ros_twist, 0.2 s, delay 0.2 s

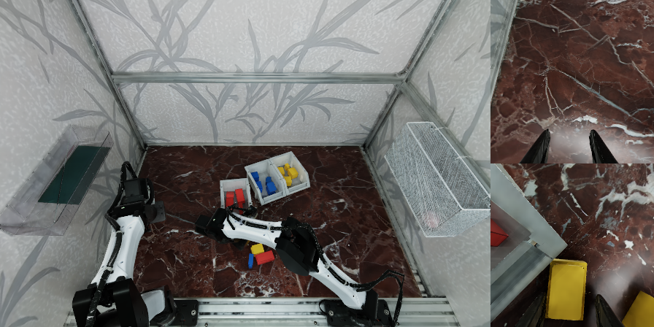R 261 57 19, 36 -37 -86, -67 -74 4, 49. L 290 377 136, 46 12 -88, 24 -97 -1, 39. Camera -106 58 904, 63 0 -78, 0 -100 0

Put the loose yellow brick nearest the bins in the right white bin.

right_twist: {linear: {x: 0.000, y: 0.000, z: 0.000}, angular: {x: 0.00, y: 0.00, z: 0.00}}
right_gripper: {position: 0.050}
left_twist: {linear: {x: 0.000, y: 0.000, z: 0.000}, angular: {x: 0.00, y: 0.00, z: 0.00}}
left_gripper: {position: 0.039}
